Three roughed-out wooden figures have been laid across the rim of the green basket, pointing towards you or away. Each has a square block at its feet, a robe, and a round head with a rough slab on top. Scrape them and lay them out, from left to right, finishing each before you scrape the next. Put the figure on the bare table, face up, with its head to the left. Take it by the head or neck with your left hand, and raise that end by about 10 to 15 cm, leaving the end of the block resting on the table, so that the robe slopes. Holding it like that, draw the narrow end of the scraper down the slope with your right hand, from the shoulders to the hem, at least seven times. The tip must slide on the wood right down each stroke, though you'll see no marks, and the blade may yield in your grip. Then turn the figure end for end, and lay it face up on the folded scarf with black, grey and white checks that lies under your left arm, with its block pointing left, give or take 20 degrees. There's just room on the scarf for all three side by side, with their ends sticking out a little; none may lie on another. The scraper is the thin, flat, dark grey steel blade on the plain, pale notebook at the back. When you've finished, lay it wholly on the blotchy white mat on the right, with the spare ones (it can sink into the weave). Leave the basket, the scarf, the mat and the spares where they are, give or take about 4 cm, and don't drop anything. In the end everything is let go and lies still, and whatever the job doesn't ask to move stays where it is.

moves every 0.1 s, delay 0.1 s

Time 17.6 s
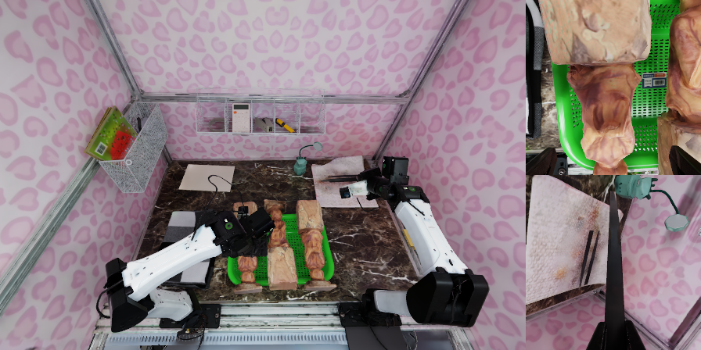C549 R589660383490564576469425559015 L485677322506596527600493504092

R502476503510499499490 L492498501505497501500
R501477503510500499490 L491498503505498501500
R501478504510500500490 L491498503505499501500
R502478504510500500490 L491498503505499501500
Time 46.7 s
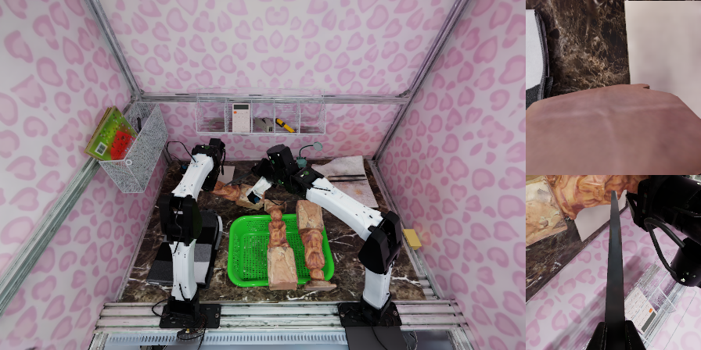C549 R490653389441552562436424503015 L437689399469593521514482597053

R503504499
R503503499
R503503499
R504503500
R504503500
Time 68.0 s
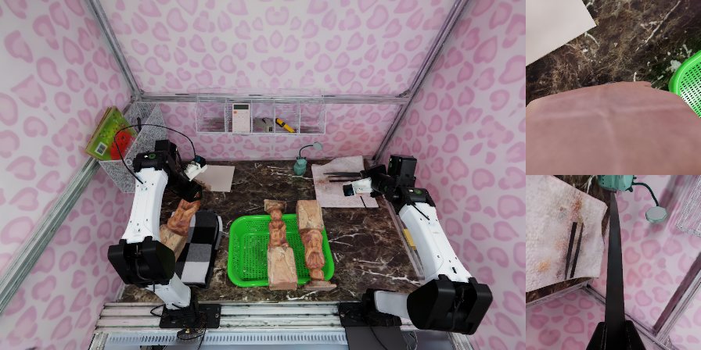C549 R590654384490557581468421552015 L437663364522594525580497441053

L515519447490529503490
L515520446490529504490
L513521446490529505490
L510522446490529507490
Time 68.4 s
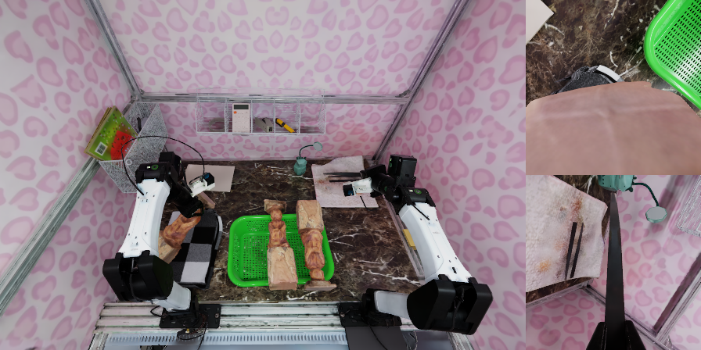C549 R590654384490557581468421552015 L442667351523596516561498421053

L507522445491528508490
L505522445491528509490
L503522446492528510490
L500522447492528511490
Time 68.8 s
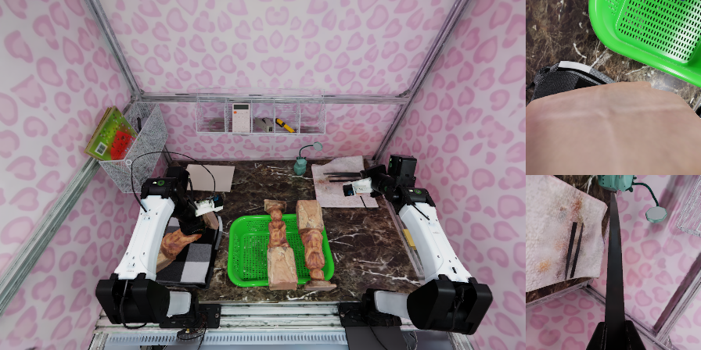C549 R590654384490557581468421552015 L445672339520597510540501408053

L498523448493527512490
L493524448493527513490
L489524449493527513490
L487532459486521512490
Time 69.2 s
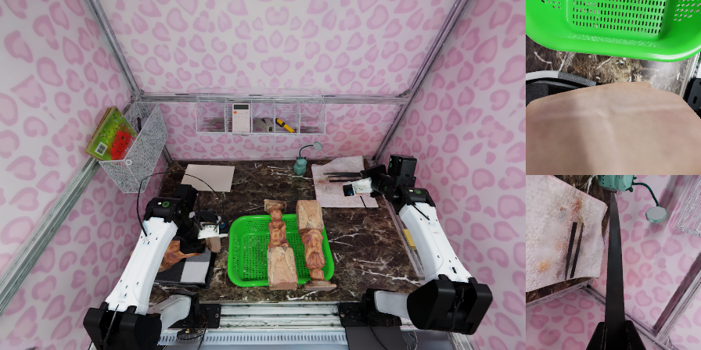C549 R590654384490557581468421552015 L448677325515599507513505401053

L486540469478516512490
L487548481477510511490
L489551488481506509490
L490545492488504508490
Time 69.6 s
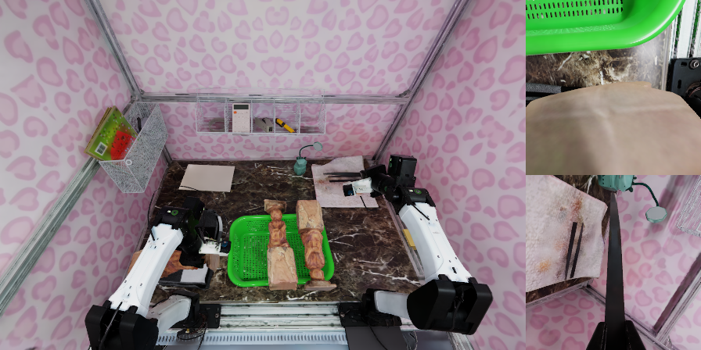C549 R590654384490557581468421552015 L447688318510599493498493400053

L492540493491502505490
L493536493492501503490
L498529493492500500490
L504527492492499496490
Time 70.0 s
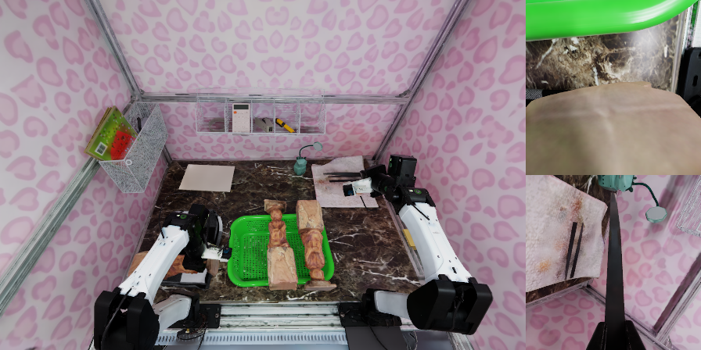C549 R590654384490557581468421552015 L444699317503599490497490401053

L506526492492499493490
L507526491492498492490
L507521490491499492490
L509519489491499491490
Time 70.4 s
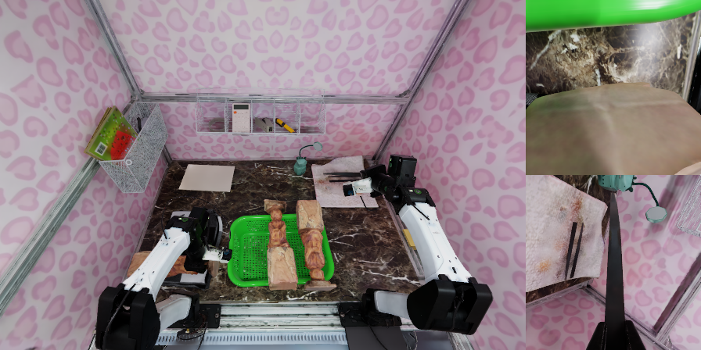C549 R590654384490557581468421552015 L444704318504600491498491400052

L509518488490499491490
L510519487490499490490
L509518487490500490490
L509518486491500490490
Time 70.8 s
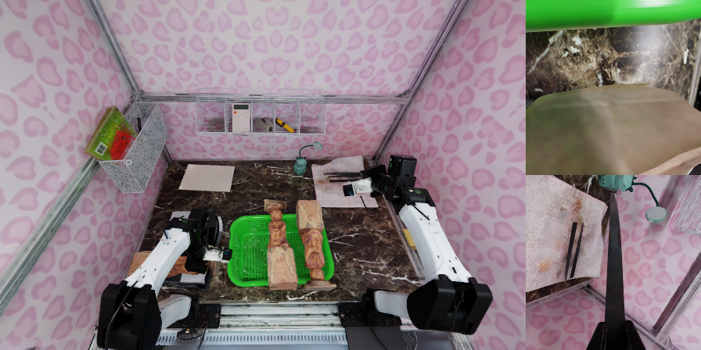C549 R590654384490557581468421552015 L444707319507599491499491400052

L510518486491499490490
L509516485490500491490
L509513486490500492490
L509511485490500492490
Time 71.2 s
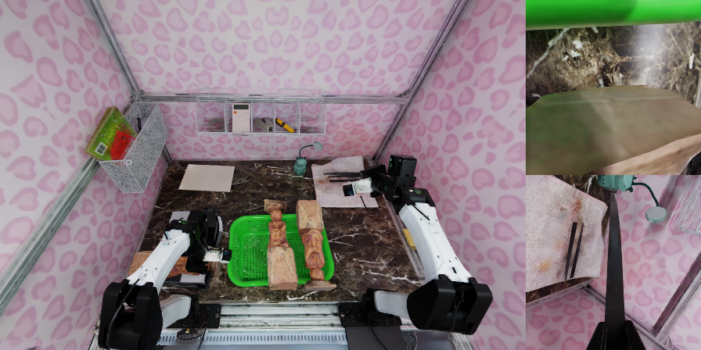C549 R590654384490557581468421552015 L445709319510599492499492400052

L509510485490500493490
L508510485490500493490
L508510485490500493490
L508508485491500493490
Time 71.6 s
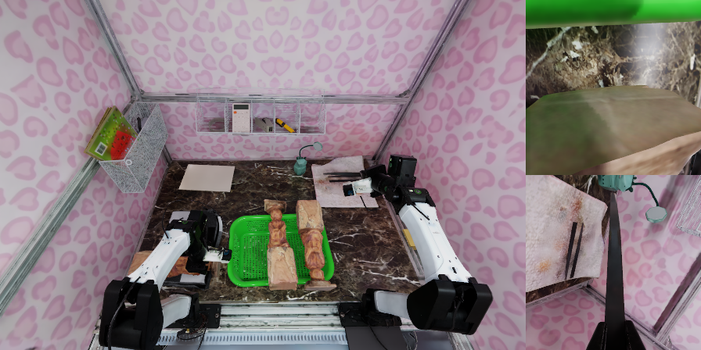C549 R590654384490557581468421552015 L445710319511599490499490400052

L508505486492500494490
L507502487493500495490
L507501487494500496490
L507500488494499496490
